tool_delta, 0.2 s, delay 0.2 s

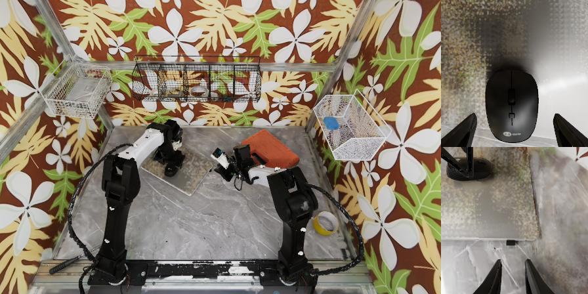R -6 822 540, -67 60 43, 51 -3 86, 26. L -226 827 561, 1 100 3, 96 0 -30, 84. Camera 882, 1 78 63, 100 -1 0

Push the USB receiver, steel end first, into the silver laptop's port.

R491498492502497502501 L488499456500502500501
